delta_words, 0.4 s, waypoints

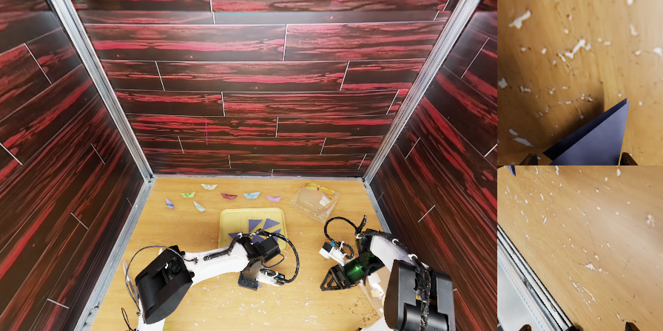R 255 805 226, -68 69 -22, 64 72 27, 57. L 0 860 270, 2 100 6, -24 6 -97, 48. Camera 888, -1 71 70, 100 1 0

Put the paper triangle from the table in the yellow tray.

R right 0 tipaway 0 close 1 L left 4 up 23 away 16 cw 2 close 11
